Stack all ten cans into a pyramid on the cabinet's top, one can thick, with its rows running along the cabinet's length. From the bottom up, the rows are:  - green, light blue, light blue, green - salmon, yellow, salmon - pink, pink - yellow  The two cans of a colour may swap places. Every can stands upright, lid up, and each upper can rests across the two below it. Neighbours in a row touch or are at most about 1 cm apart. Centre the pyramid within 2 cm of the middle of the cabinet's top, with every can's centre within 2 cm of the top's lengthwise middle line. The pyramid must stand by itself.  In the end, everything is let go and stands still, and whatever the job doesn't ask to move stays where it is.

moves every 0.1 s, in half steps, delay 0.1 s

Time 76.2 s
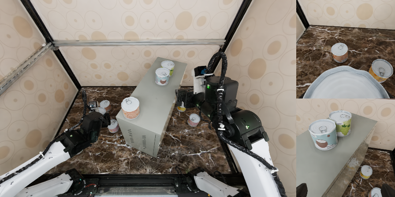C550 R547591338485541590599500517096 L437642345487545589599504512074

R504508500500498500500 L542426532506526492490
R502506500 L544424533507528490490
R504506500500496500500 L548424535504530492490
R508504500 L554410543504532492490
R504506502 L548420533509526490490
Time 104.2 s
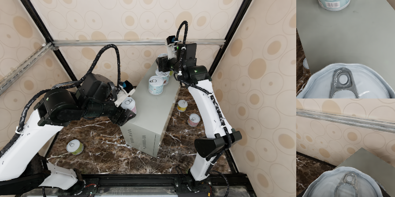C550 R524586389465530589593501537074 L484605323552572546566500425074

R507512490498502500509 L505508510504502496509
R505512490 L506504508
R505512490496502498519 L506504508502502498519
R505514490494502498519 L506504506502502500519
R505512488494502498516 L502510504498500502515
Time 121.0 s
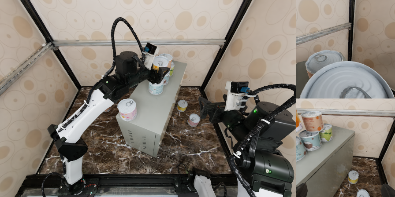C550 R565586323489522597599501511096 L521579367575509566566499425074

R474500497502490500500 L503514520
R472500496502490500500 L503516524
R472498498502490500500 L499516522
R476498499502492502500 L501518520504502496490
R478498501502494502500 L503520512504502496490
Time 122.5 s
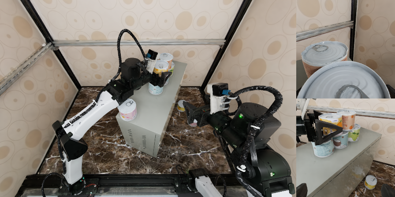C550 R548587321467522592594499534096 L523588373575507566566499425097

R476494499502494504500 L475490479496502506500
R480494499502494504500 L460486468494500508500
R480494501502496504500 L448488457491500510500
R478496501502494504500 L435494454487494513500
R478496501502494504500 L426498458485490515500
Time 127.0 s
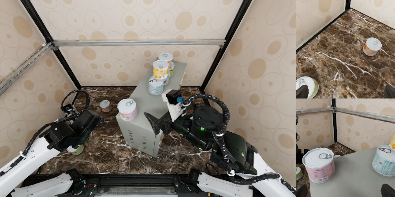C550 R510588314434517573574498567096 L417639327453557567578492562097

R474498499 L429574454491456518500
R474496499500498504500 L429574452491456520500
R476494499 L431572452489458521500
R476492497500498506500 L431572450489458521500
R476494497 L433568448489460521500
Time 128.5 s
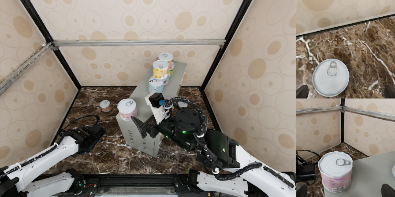C550 R499589312430517569570498571096 L399669314427558536536489593097

R482496497500498504500 L466510468481492525500
R484498499 L466510466481492525500
R488498499 L470502470481494525500
R492498500 L474498472481498525500
R494498500 L474496472481500525500
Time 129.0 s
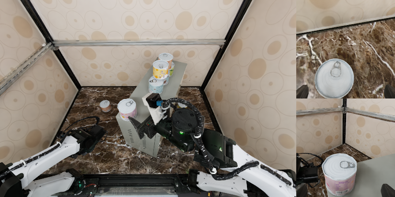C550 R497589311429517568569498572096 L398671313426558533532488594097

R496498502 L474494472479500525500
R496498502 L474494472479500525500
R496498502 L474494472479500525500
R496498502 L476494473479500521500
L479494475483500517500
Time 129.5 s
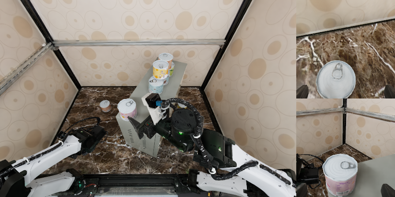C550 R496589311429517569569498572096 L396671312422555531532493594097

L485492481487500511500
L491496483489500509500
L495498490492500506500
L496500494
hold
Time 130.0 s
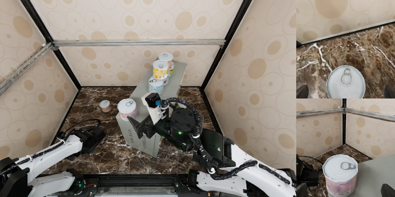C550 R496589311429516569570499572096 L394670310419552528532500595097

hold
hold
R488508507
R475516515
R456532528
R444548537
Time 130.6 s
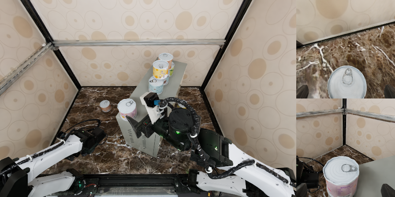C550 R493590313429516569570499572097 L394670309419552527532500595097

R436552540
R437548544
R446534539502496504500
R456526538502496506500
R468514526504494506491
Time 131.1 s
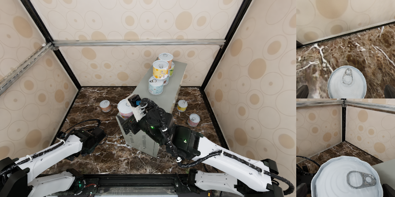C550 R481602321431519570571499571097 L394670309419552527532500595097

R479508519504494506491
R488502507504496504494
R492500504
R496502502
R498508502
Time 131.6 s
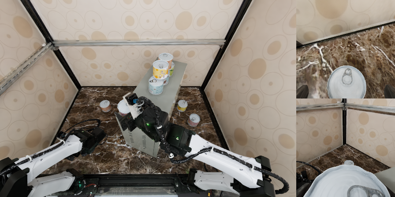C550 R479602324430516570570501571088 L394670310419552528532500595097

R498510502500496496470
R498512502500496496470
R496510500500496496485
R498510500498498496485
R498510500498498496485
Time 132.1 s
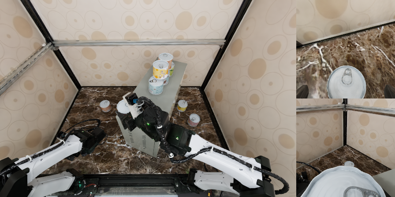C550 R479602324429515569570500572074 L394670310419552528532500595097

R502494504
R506476508
R509452513
R515430515498504498490
R518432509
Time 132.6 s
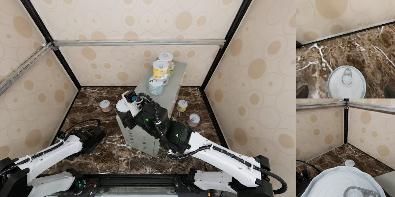C550 R478602326429521568569499572074 L394670310419552528532500595097

R518436501506502508490
R516442497507502510490
R512442495507502512490
R512438497509502515490
R512434497509502517490
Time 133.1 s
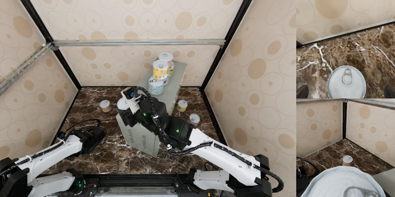C550 R479601326430525567569498572074 L394670310419552528532500595097

R514428501509502515490
R518430505507502512490
R525426517506504508490
R528434528504506504490
R536430542500506500490
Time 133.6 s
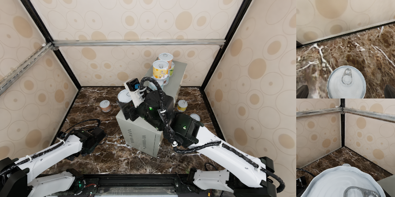C550 R483587329431516570571500570074 L394670310419552528532500595097

R541428552498506498490
R548428563498508496490
R554430565498508494490
R556440569496506494490
R558450573494506494490
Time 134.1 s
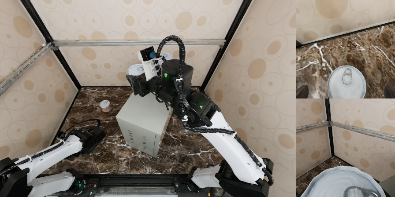C550 R496566343438511577578501563074 L394670310419552528532500595097

R552476571492504492490
R542496565492502492490
R535508560490500491490
R516516539490498493490
R520518543492498494490
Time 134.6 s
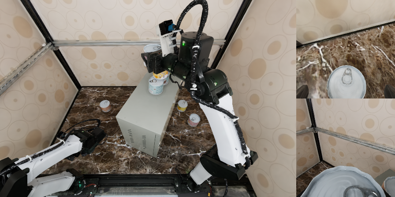C550 R508557358444512582583500556074 L394670310419552528532500595097

R527522550492500496490
R535516558494500496490
R527516552
R518524543494500496490
R512528537494498498490
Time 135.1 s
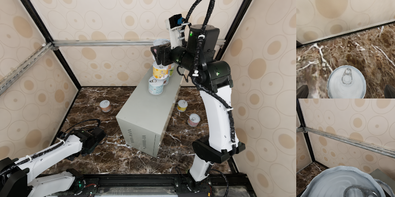C550 R517559368448514584585500552074 L394670310419552528532500595097

R512524535494498498490
R514522537
R512520537
R504524530496498498490
R503518522
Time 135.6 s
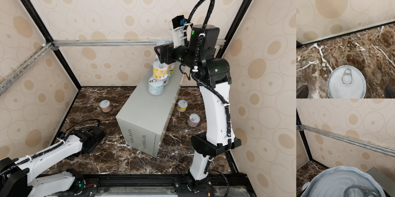C550 R520561373449516584586501552074 L394670310419552528532500595097

R503514520498498498490
R505510520
R505506520500500500490
R503512520
R499512516
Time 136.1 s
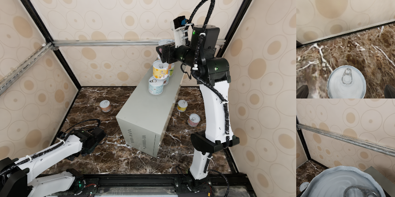C550 R522562376449516585586501551074 L394670310419552528532500595097

R495514514
R495512510
R495512510
R496512508
R495512510
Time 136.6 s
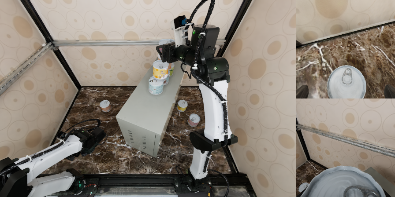C550 R522562376449516585586501551074 L394670310419552528532500595097

R495512510
R498512508
R500508504
hold
R502490494
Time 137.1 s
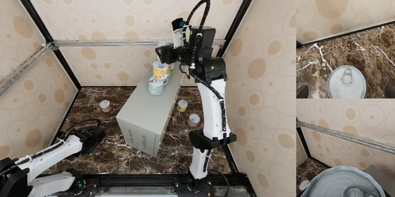C550 R521566378449520584585502552074 L394670310419552528532500595097

R503482490506500500490
R503482490506500500490
R503482490506500500490
R502482492
R502482492
R502486492
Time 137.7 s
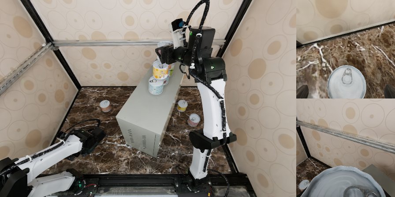C550 R522563377449517584585501552074 L394670310419552528532500595097

hold
R498516508
R498516508
R498514508
R498514508
R498514506
R498512506
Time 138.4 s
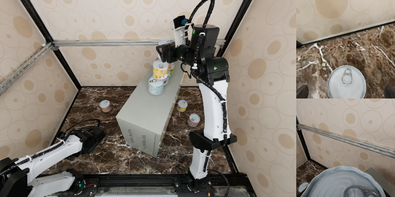C550 R522562376449516584585500552074 L394670310419552528532500595097

R498510506
R498508506
R498506506
R498504504
hold
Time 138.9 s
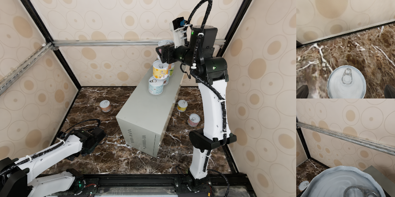C550 R521564377449518584585501552074 L394670310419552528532500595097

R502496498
R502494498
R502490496
R502482492506500502490
R502484492
